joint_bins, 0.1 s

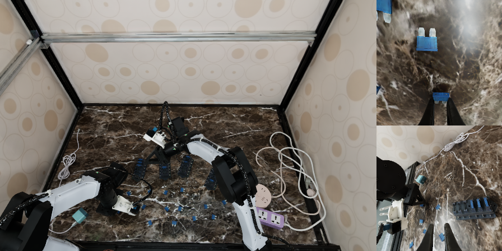R joints 32 125 94 -25 -59 -13, 349 83 134, -21 88 -43, 82 -8 -57, 15. L joints -24 88 42 -47 -1 83, 191 222 20, -5 3 -100, -96 29 5, 15. Camera -100 -74 929, 62 -1 -79, -2 -100 -1

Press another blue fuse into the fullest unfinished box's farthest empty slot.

128 128 128 128 128 128 43 123 111 128 124 120 98 24
